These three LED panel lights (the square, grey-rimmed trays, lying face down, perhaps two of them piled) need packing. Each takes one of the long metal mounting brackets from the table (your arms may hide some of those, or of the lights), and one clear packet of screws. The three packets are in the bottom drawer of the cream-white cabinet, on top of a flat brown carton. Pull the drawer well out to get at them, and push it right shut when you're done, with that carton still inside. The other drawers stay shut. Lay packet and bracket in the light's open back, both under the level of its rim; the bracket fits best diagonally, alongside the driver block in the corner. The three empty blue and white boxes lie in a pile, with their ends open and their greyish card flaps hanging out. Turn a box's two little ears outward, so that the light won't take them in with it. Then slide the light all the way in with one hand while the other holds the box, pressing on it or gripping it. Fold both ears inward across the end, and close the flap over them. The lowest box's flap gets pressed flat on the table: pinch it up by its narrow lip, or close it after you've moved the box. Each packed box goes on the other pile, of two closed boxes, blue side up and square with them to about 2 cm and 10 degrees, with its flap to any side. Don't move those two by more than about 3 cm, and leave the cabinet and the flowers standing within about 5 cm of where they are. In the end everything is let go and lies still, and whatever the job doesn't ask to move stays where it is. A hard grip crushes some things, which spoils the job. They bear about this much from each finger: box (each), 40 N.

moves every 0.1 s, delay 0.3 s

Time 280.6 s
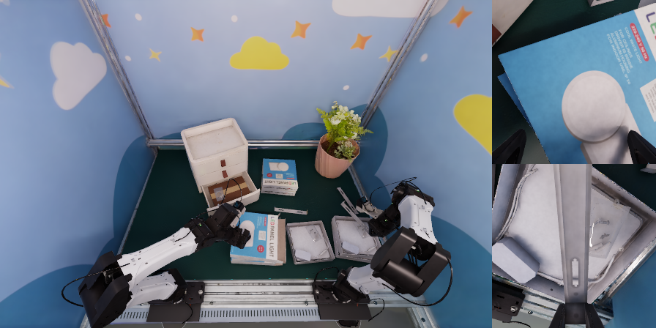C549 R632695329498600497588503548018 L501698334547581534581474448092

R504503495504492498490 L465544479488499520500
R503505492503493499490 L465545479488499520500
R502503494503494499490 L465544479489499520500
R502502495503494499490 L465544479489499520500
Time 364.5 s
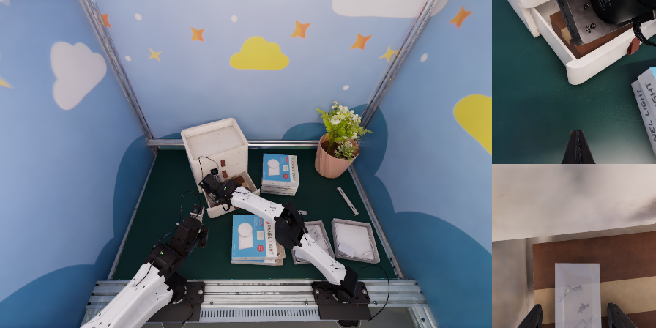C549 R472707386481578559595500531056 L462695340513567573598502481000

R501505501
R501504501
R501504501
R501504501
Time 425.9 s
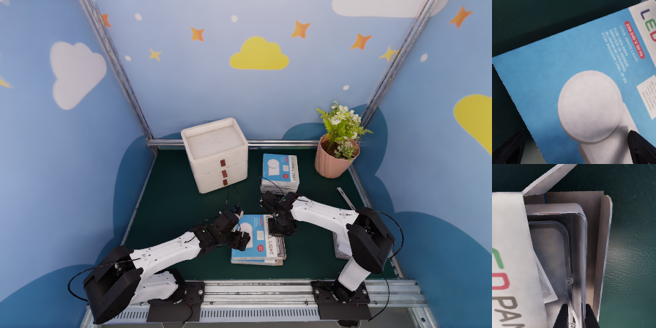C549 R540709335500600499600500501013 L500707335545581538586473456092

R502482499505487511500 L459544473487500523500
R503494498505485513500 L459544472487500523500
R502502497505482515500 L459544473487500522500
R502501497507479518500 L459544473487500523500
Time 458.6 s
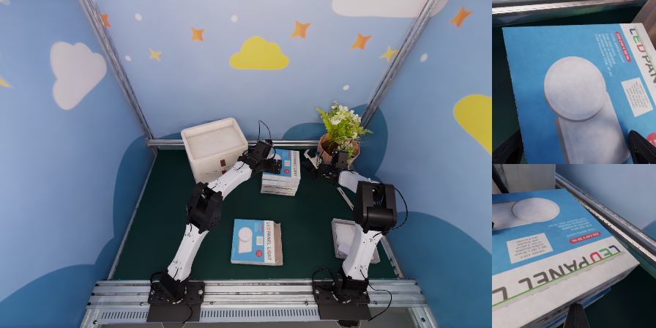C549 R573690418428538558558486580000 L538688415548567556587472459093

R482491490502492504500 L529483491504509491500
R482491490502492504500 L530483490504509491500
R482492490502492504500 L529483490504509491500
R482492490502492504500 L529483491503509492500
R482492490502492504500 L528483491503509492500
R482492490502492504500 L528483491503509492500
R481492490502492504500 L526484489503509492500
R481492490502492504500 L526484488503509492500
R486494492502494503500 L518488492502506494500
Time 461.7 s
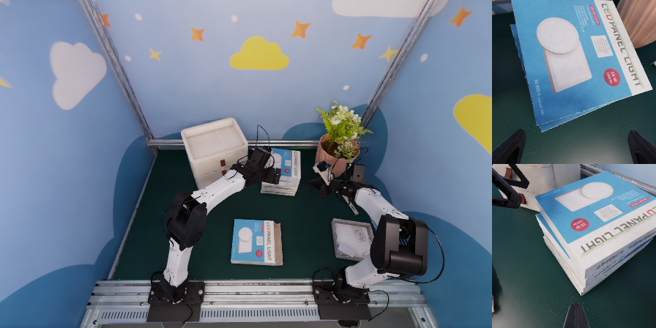C549 R576683384433552553565507576000 L533679394548568556587475457093

R502517468484514495500 L477500475500498501500
R499521460480515495500 L472508467499499502500
R498522458479516495500 L472510464498499502500
R497522458478517495500 L472510465498500501500
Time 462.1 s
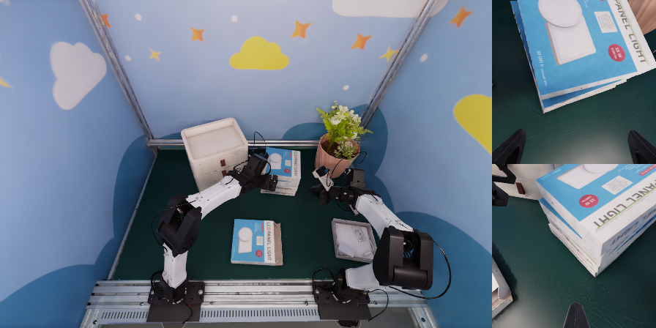C549 R574686374438560551571516568000 L529683386547570553586475456093

R497524458477518495500 L473510466499500501500
R497524458477519495500 L473511466499499502500
R497524458478519494500 L473512466498499502500
R497523459478519494500 L473513466498500502500
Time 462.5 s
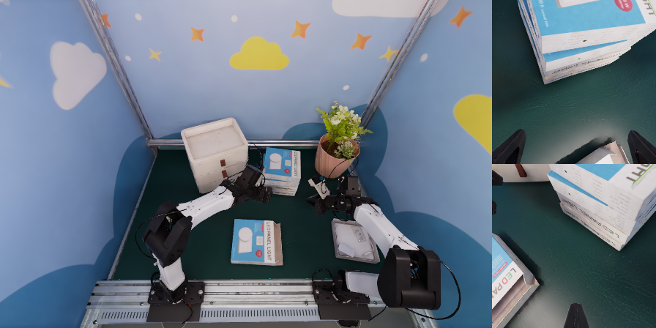C549 R569690362443569544577527558000 L523689374548573549585475454093

R497522460479519494500 L472515466498500502500
R496522462479520494500 L472516465498499502500
R495523462479520494500 L473516465497500503500
R493523464480519494500 L473517465497500503500
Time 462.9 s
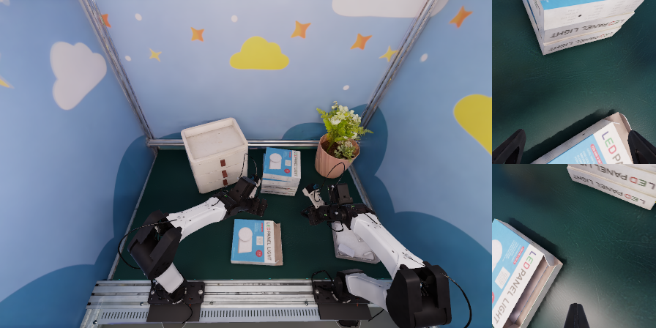C549 R562695348449579533583537541000 L516696361548576544584475452093

R492522466480518493500 L472518466497499503500
R490521469482516492500 L471520464497499503500
R488521472484515492500 L472520464497499503500
R497518483489513492500 L478513477498498502500
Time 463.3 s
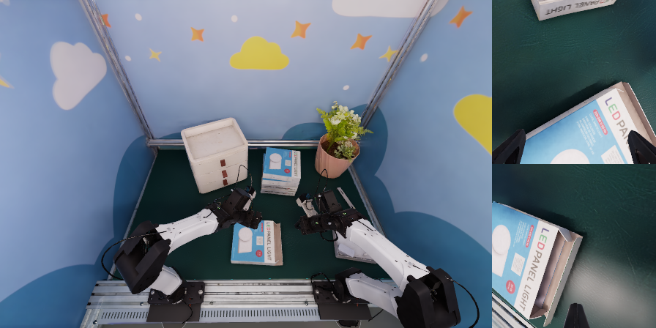C549 R555699337452585522587542527000 L511700351548578540583474450093

R498517488490514492500 L479512480498498502500
R498516491491513492500 L479513481498497502500
R494515490492511493500 L477516478498498503500
R498510496496510494500 L480512484498497503500
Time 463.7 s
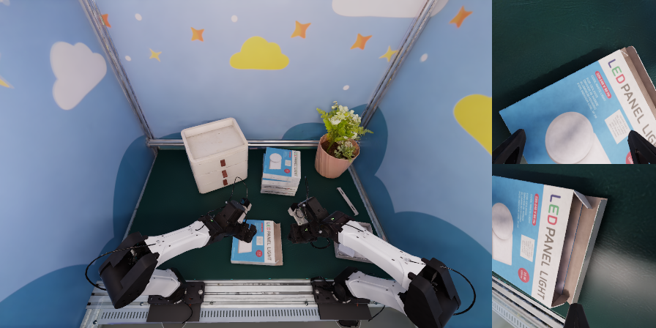C549 R548702329456589512589543514000 L507704342549580536581474448093

R499506501498510495500 L484508492499497503500
R499504503499509496500 L487505497499496503500
R497504504500508496500 L487506497500496503500
R497502505501507496500 L487506497500496503500
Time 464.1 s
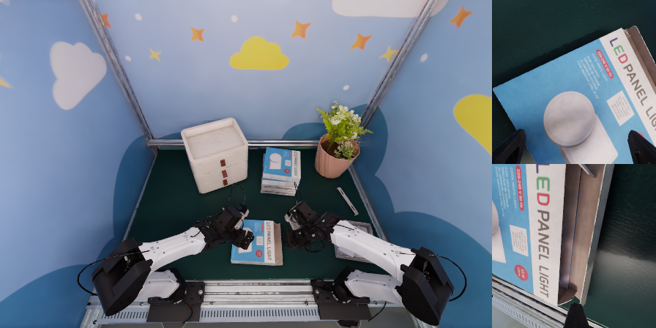C549 R544706323459591502591540504000 L505707337549580534581473448093

R496501506502506497500 L486506497500496503500
R497501507502506497500 L488504498500496503500
R497501507502506497500 L490503500500497503500
R498501507502506497500 L493503501499498502500
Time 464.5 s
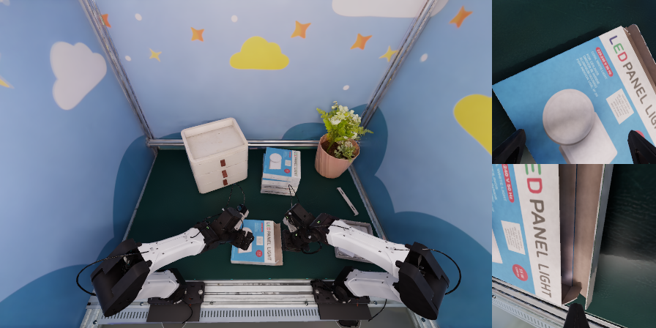C549 R542708321461592499592539499000 L504707335549580534581473448093

R500500509504505497500 L495504500
R502500510505504497500 L497503500
R503499511505503497500 L498502500
R504499511505503497500
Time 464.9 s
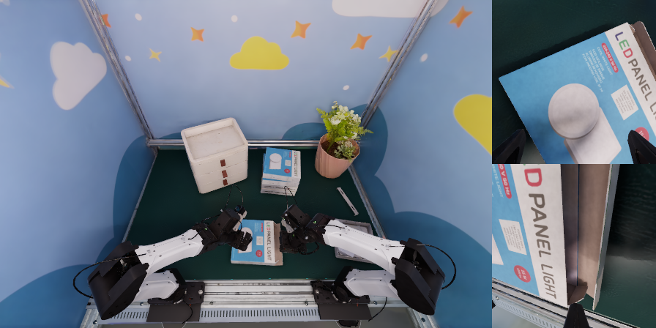C549 R540708319462592497592538495000 L503708335547581534582474449093

R504499511506503497500
R505499510506503497500
R504499509505502498500
R503499507504501499500
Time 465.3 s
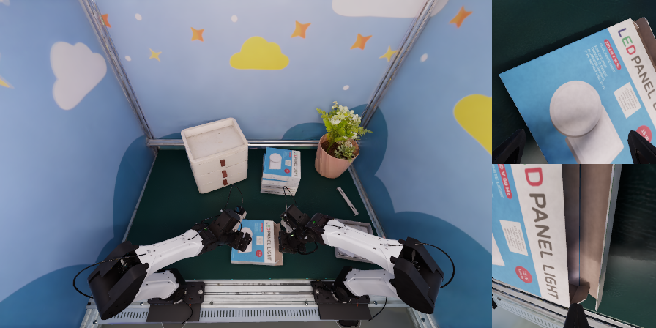C549 R540708320462592497592538494000 L502708335547582534582474450093

R502498505503501500500
R501498504
R501498502
hold
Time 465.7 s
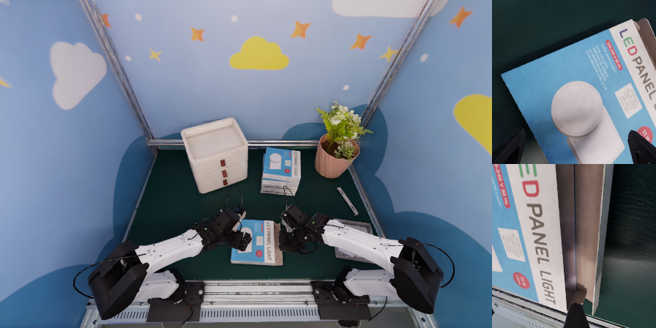C549 R541708322464593501593536494000 L502708335546582534583474450093

hold
hold
hold
R498505498 L500506501501500499500
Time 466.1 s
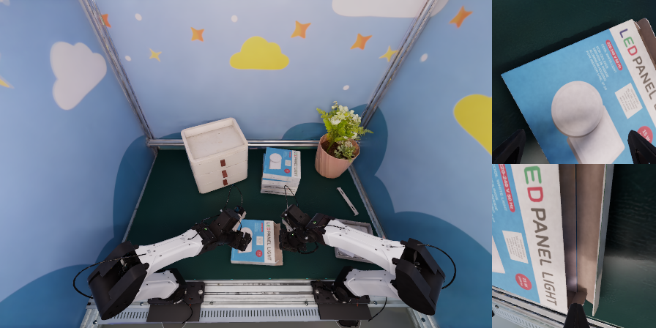C549 R541708322463593502593537495000 L502708335546582534583474450093

R497509498 L500513501502500499500
R496513497 L499519500
R497518495 L500520501
R497522493 L502514502502500499500
R495522494499499498500 L503508503
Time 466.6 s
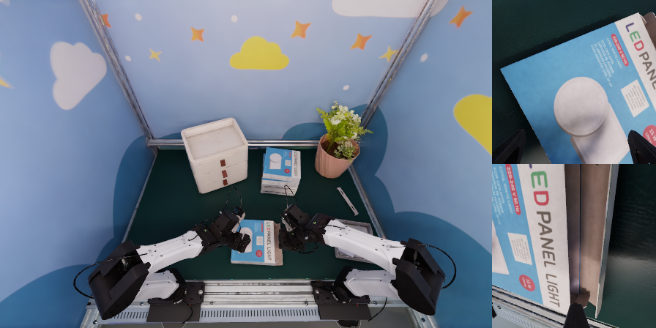C549 R539708323461592504592539495000 L500713334546582534583474450093

R493529494 L498508500500500502500
R491537492499500499500 L492513496498500505500
R496531483 L486518491496500508500
R500519476498501498500 L480523487494500511500
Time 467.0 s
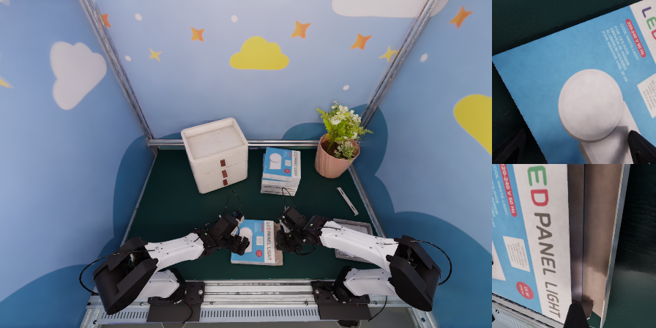C549 R537713322461592504592539496000 L500716334547581535583474450093

R502507477 L475528484493500514500
R503503479 L470534480491500517500
R509505479 L465539476489500519500
R513507477498501497500 L460543473488500522500
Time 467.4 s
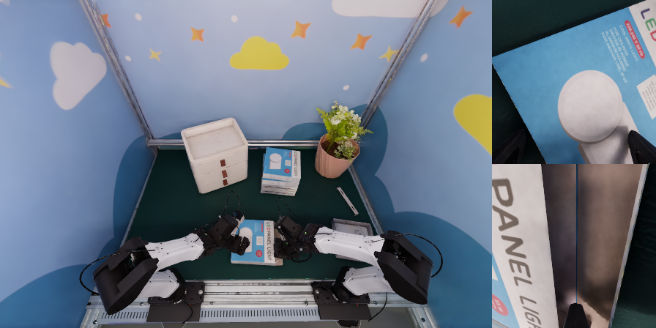C549 R536718316462592502592538496000 L500716334547581535582473450093

R513508482498501496500 L460542473488500521500
R511508487497500496500 L461540474488500521500
R509510504498499495500 L461540474488500521500
R508510518498497495500 L461540474488500521500
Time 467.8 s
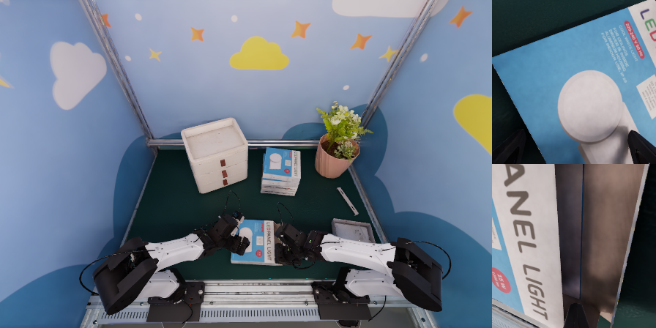C549 R536717312460591504591540496000 L500716334548581535582473450093

R507510529498497495500 L461540474488500521500
R502505535498496498500 L461540474488500521500
R499502534499494500500 L461540474488500521500
R499502532498494500500 L461540474488500521500
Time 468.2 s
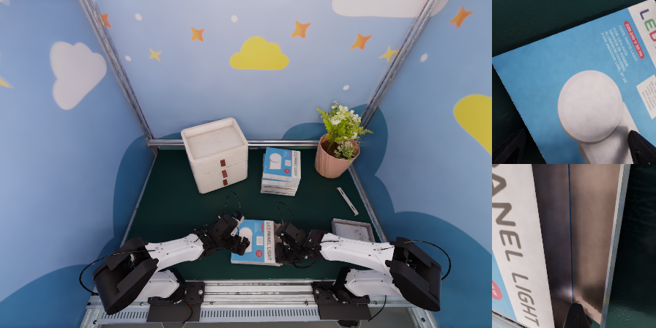C549 R538719318464593505593537493000 L501716334548581535582473450093

R499504531498494499500 L461540474488500521500
R500504531497495499500 L461540474488500521500
R501505530496496499500 L461540474488500521500
R501505526496496499500 L461540474488500521500
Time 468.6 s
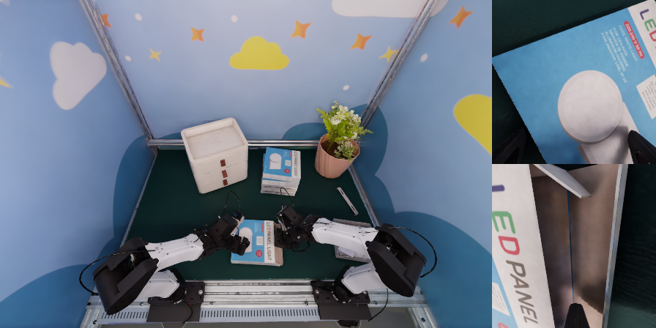C549 R538719332463593506593537493000 L501716334548581535582473450093

R501505516496496499500 L461540474488500521500
R501506511496496499500 L461540474488500521500
R502506507495496499500 L461540474488500521500
R502507505495496499500 L461540474488500521500
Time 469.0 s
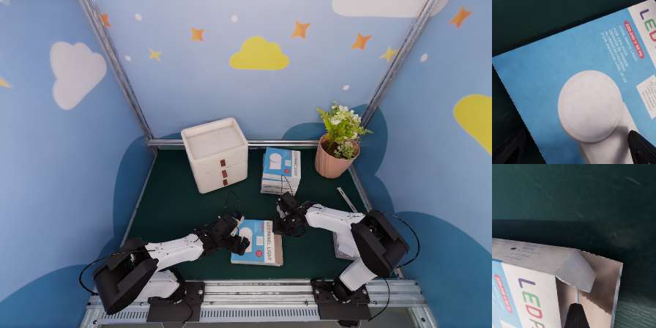C549 R537718344463593507593537493000 L501716334548581535582473450093

R503506504495496499500 L461540474488500521500
R504506502496497499500 L461540474488500522500
R504506503496497500500 L461540474488500522500
R504507501496497500500 L461540474488500521500
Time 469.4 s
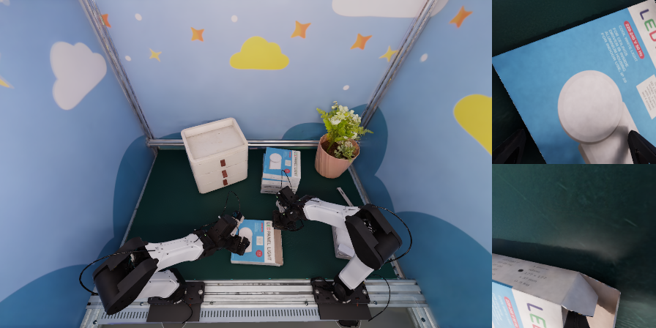C549 R537718348463593506593537494000 L501716334548581535582473450093

R504507501496497500500 L461540474488500521500
R505506500496498499500 L461540474488500522500
R505505500496498499500 L461540474488500522500
R504505499497498499500 L461540474488500522500
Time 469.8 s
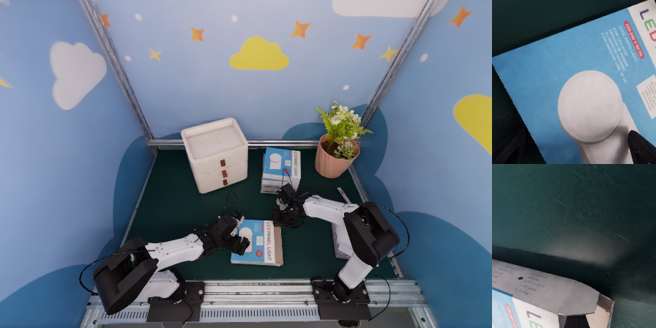C549 R539719350463593505593537494000 L501716334548581535582473450093

R502506497497498499500 L461540474488500521500
R501507495496498500500 L461540474488500522500
R501507495496498500500 L461540474488500522500
R501506495496498499500 L461540474488500522500
